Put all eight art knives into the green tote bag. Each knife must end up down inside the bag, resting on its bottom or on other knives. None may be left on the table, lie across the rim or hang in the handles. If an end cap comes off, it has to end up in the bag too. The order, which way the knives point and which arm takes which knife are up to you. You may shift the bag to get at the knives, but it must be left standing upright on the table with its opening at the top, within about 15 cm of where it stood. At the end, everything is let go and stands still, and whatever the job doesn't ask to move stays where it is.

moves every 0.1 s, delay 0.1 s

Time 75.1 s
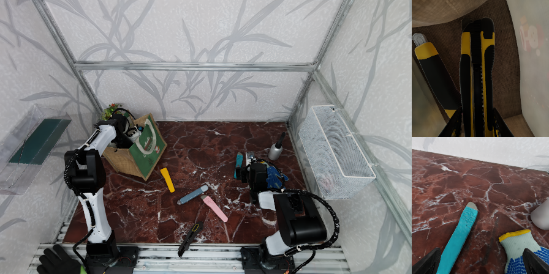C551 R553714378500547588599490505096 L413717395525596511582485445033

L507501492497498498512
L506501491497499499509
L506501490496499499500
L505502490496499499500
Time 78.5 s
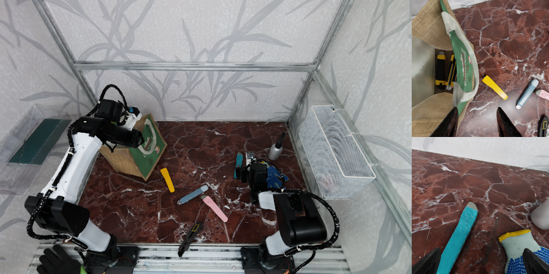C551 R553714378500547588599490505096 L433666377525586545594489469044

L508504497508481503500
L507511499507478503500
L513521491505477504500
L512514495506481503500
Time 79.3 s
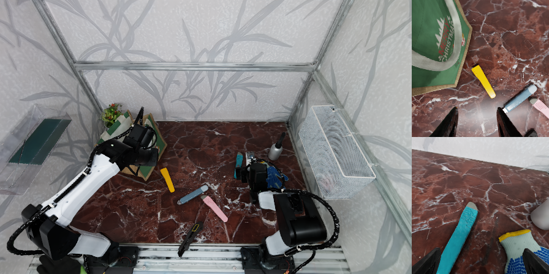C551 R553714378500547588599490505096 L446678363508587549600494495044

L506519498506479502506
L507521498506478502506
L510529494505477503500
L509527496504481503500
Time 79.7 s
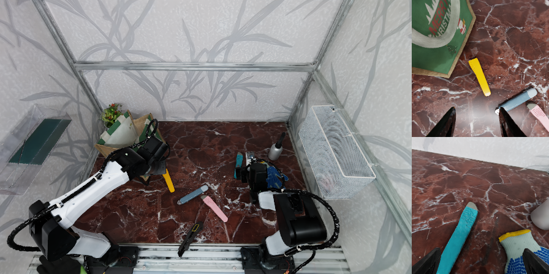C551 R553714378500547588599490505096 L451685358500587550599494509050

L506531499504480503500
L506533499504480503500
L508539497503479504500
L507533498503483504500
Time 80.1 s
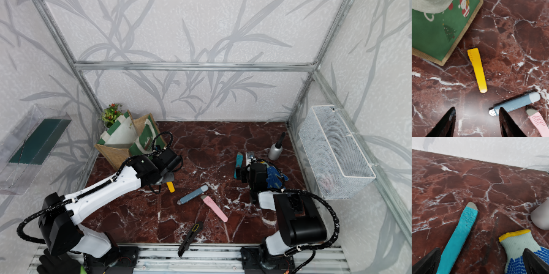C551 R553714378500547588599490505096 L455694354492587548597496524050

L503534502504484503500
L500536505505484503500
L500541506504485503500
L500537506504487504500
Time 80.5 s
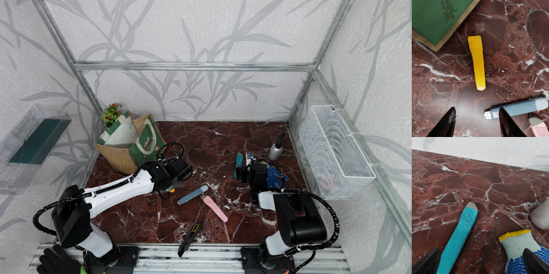C551 R553714378500547588599490505096 L458705351486588545593497537050

L498531508504491503500
L496523512505494503500
L493521513505496504500
L493520513505497505500
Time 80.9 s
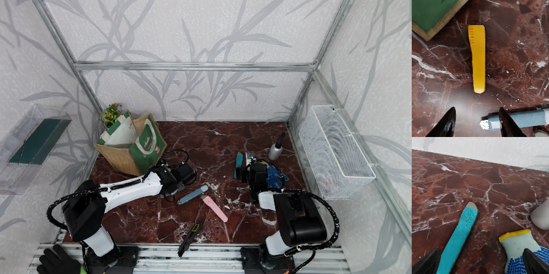C551 R553714378500547588599490505096 L460714351483589543590496543050

L491519512504497505500
L490516512504497505500
L490515512504497505500
L490515511504497506500
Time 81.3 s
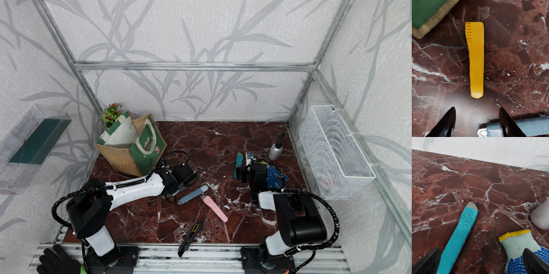C551 R553714378500547588599490505096 L460718353484588544590495544050

L489515510503498506500
L489514509503498506500
L488511508503498506500
L489509507503498506500
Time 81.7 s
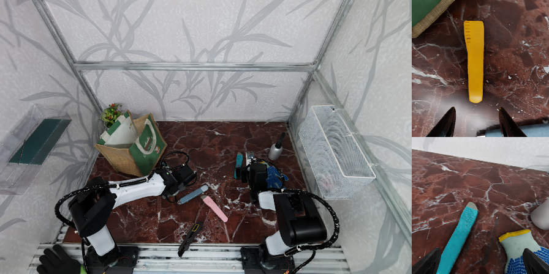C551 R553714378500547588599490505096 L460720354484588544589494545050

L489508506503498507500
L489508506502498507500
L489507506502499507500
L489507506502499507500
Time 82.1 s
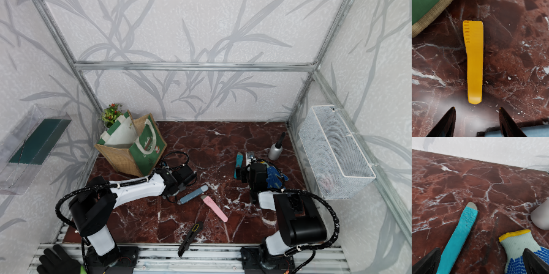C551 R553714378500547588599490505096 L460721354484588544589494545050

L490505505502499506500
L493502504502499504500
L496501502
hold
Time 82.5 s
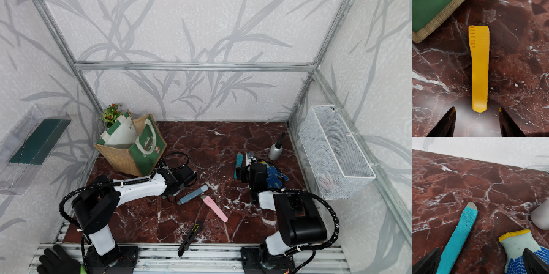C551 R553714378500547588599490505096 L458723356479586546589497546050

hold
hold
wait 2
L497510507
L493520514
